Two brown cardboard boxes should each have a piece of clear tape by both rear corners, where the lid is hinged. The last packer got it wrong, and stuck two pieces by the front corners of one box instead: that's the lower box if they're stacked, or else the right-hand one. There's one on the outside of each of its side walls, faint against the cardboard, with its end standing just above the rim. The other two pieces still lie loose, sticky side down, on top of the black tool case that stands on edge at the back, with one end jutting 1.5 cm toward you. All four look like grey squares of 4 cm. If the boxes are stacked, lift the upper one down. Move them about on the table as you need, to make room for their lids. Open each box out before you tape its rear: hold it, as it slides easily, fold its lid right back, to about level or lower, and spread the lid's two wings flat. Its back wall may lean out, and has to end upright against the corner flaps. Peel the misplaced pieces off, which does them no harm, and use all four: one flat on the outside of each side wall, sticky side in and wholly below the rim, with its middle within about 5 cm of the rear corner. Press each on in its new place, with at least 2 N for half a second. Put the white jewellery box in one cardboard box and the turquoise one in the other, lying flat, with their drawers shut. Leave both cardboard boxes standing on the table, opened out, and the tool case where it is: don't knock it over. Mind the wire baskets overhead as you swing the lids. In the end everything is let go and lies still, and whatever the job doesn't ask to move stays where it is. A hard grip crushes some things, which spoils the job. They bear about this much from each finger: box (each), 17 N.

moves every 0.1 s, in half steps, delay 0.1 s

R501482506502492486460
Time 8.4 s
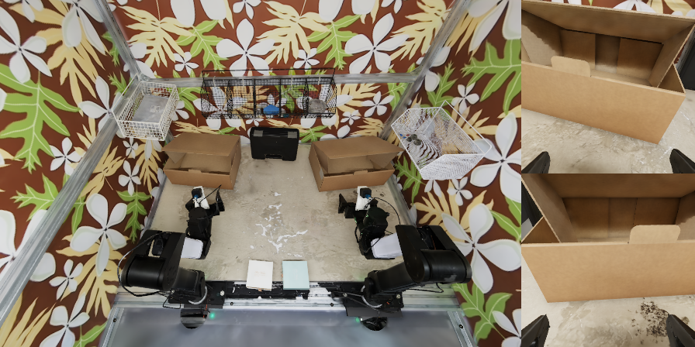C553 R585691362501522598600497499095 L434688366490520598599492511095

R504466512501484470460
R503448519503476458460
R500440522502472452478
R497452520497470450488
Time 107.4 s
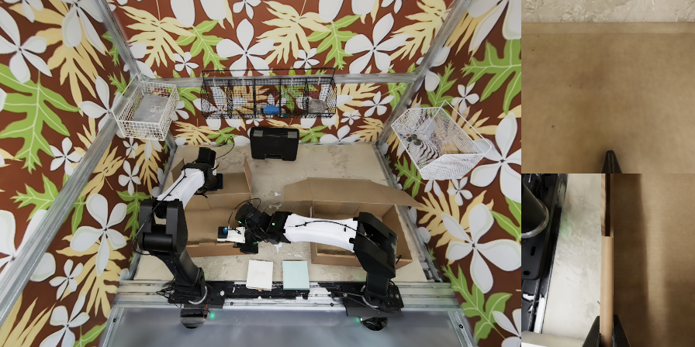C553 R465691311436577498497500600009 L441693377498593536600501503000

L506490459487500500500
L507470470488500499500
L506452477491500500500
L508458480493500499500
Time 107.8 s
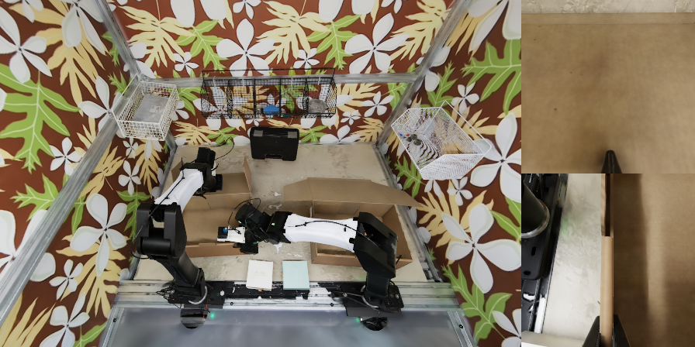C553 R465691311436576498497500600009 L440691376498594534600501503000

L508462485
L507468483
L506468486496500500500
L507472487
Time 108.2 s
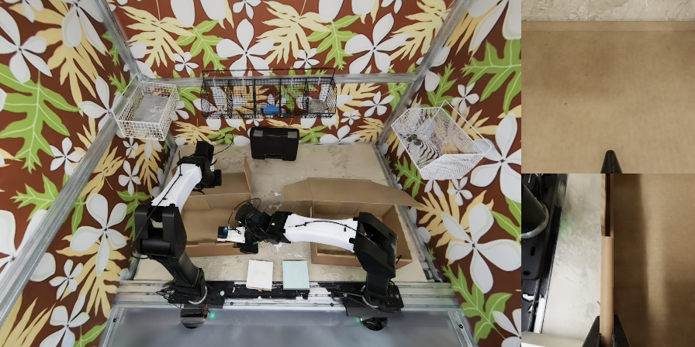C553 R465691312436577499498500600009 L441683377498594534600501503000

L507480487
L507482487
L506484490497500499500
L506488490
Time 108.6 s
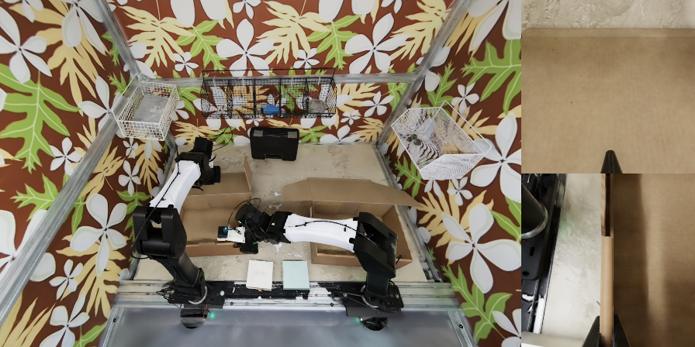C553 R465691312436577499498500600009 L441679377498594535600501503000

L506490490
L508492489
L508496489
L507504487
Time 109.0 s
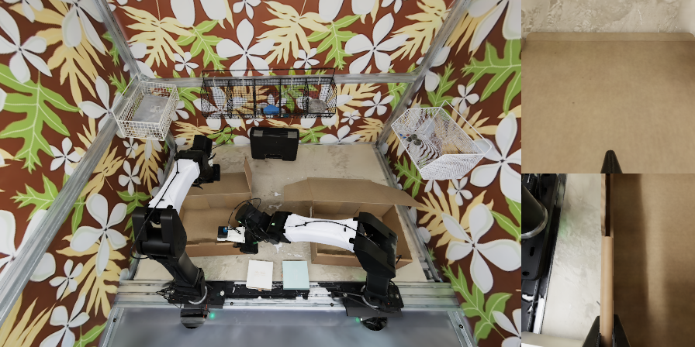C553 R465691312436577499498500600009 L441678377498594535600501503000

L507504487
L507504487
L505504488
L506502490
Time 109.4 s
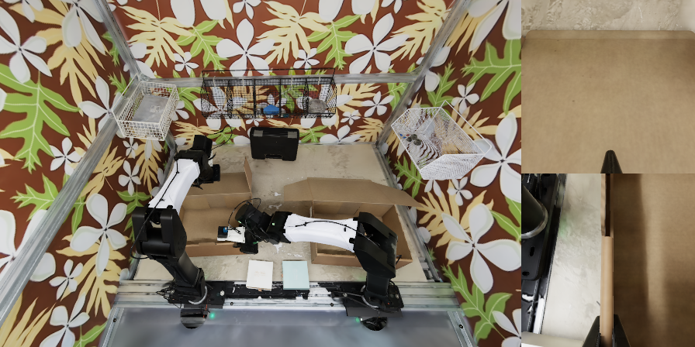C553 R465691312436577499498500600009 L441678377498594534600501504000

L505502493
L504500495
hold
hold
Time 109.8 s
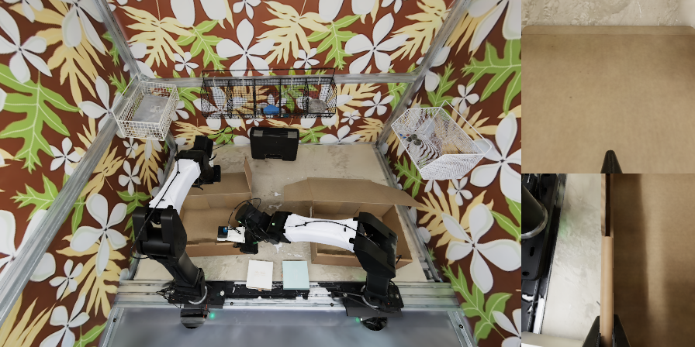C553 R465691312436577499498500600009 L441678376498594533600501503000

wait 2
L472504512506502504500
L446510526511502508500
L428516535514504511500
L410518535516502514500
L407516534514504515500
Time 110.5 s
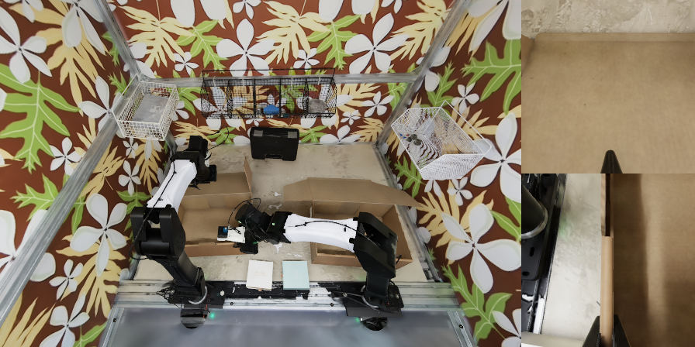C553 R465691312436576499498500600009 L433680379496593537600503504000

L412512534514506515500
L410506530513506516500
L406506523508506516500
L410508517503506514500
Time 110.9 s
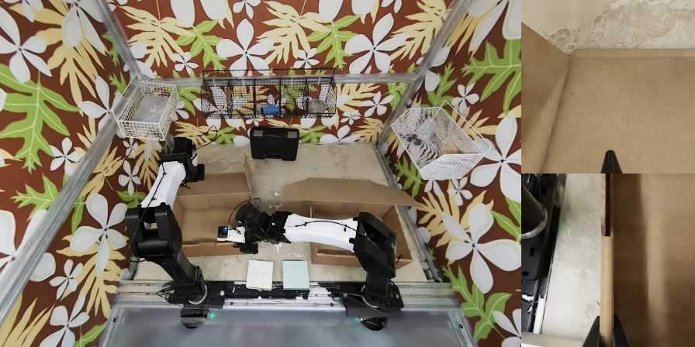C553 R465691312436576499498500600009 L421679382491590542600508505000

L407510512500506513500
L405504512502508513500
L409494515505508513500
L409500511505508513500
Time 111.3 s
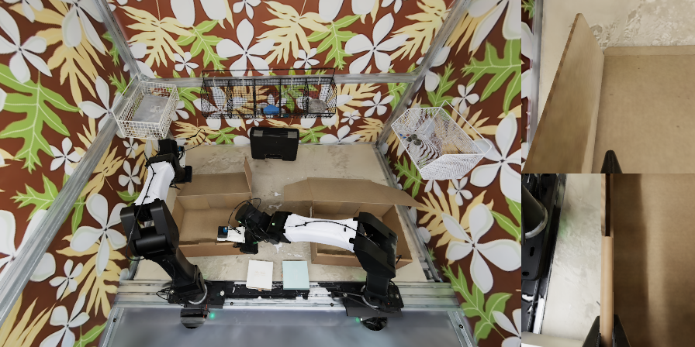C553 R465691312436576499498500600009 L407681382486591540599513505000

L411510505505508513500
L415518501504506512500
L427536493503506510500
L440554484502506508500
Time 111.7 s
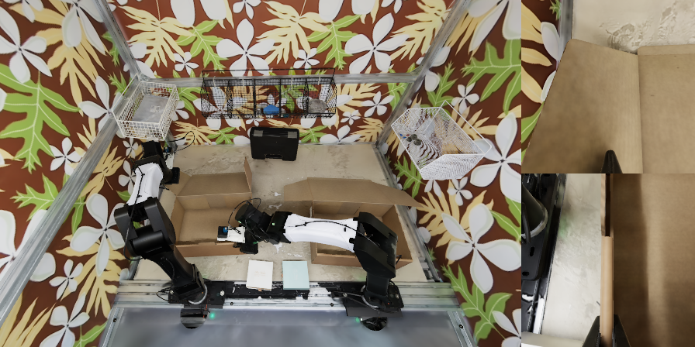C553 R465691312436576499498500600009 L394681381482589541598517504000

L452572473501506506500
L458574470502506504500
L469546484506504504500
L480516501509504504500
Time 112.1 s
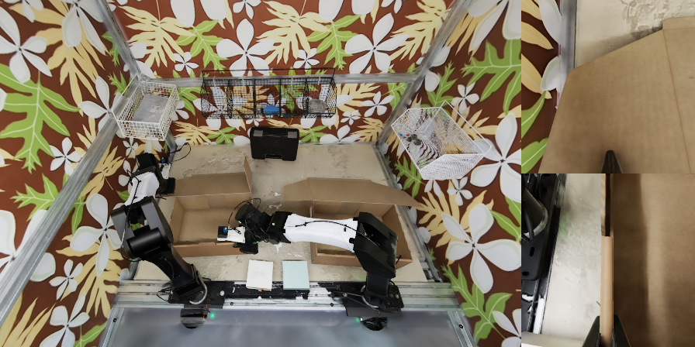C553 R465691312436576499498500600009 L387693375482590539598518503000

L505480518508504503500
L523456528505504502500
L537434537
L531442534
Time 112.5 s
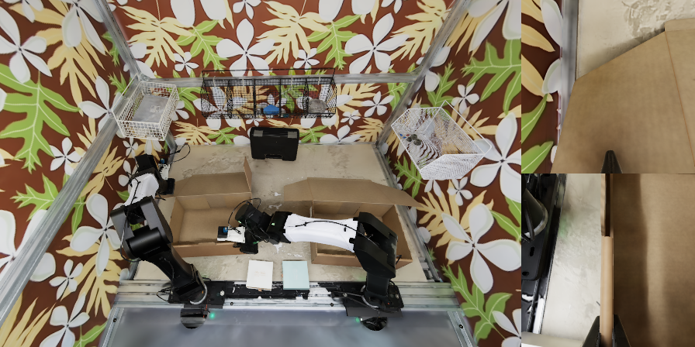C553 R465691312436576499498500600009 L390689379482589543598519501000

L541458519500498496500
L551474508494496492500
L555474506493494490500
L569482507495496489500
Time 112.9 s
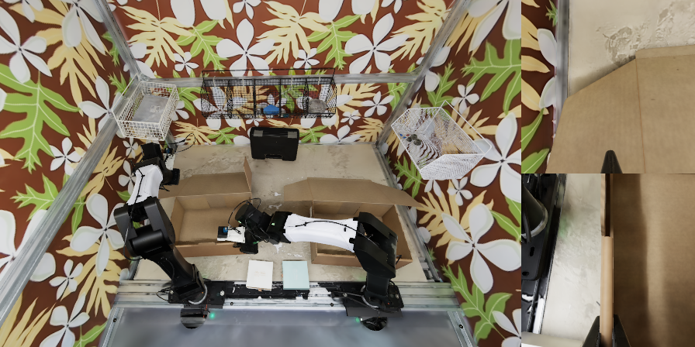C553 R465691312436576499498500600009 L398681384486589544599516499000

L573500498491494487500
L580512493487494484500
L553508493492494488500
L555504497495494489500
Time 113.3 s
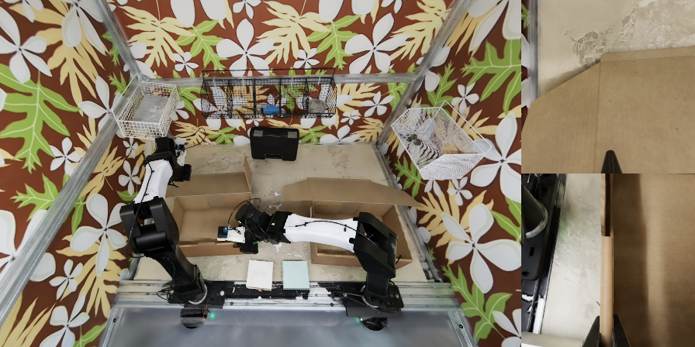C553 R465691312436576499498500600009 L412681384492591540600509498000

L563506499494494488500
L579504500495494485500
L559502501496496488500
L559504501495496487500
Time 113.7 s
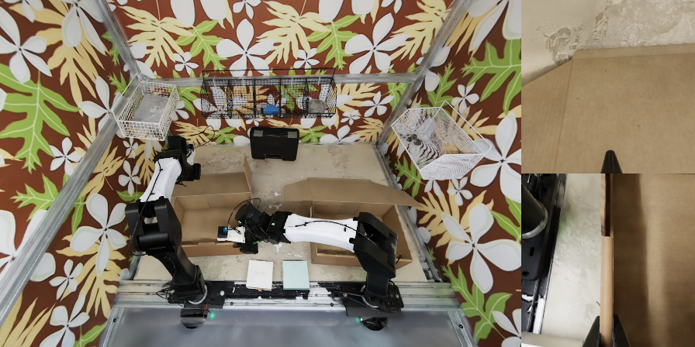C553 R465691312436576499498500600009 L423681384497592538600504498000

L564504501495494485500
L578504503494494483500
L563506504494498488500
L564508501493496486500
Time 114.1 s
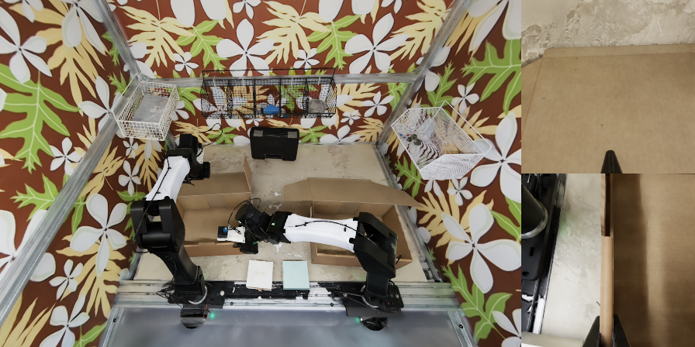C553 R465691312436576499498500600009 L432681384502593536600498499000

L565508500492496484500
L580508502492496484500
L564506501494498488500
L564506503493496486500
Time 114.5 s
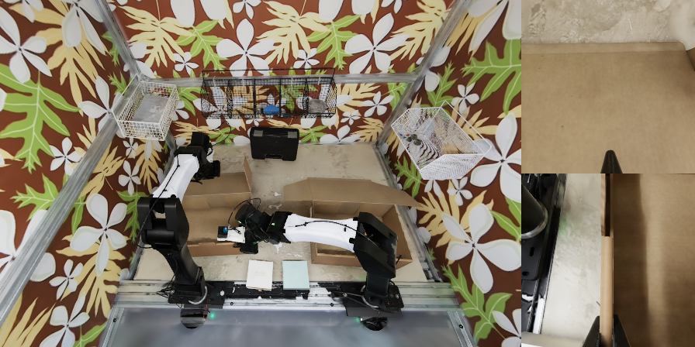C553 R465691312436576499498500600009 L445681384509594533600491499000

L566506502492494484500
L579506505493496481500
L564506501495498487500
L565504500495498485500
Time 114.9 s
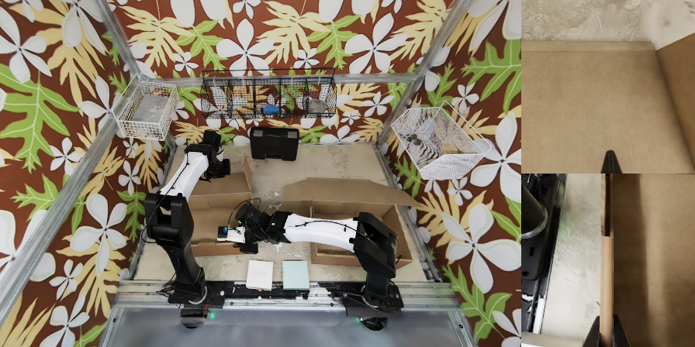C553 R465691312436576499498500600009 L455681384514594531599485500000

L568500506495496482500
L581498510496496479500
L564502508496498484500
L566502507495498482500
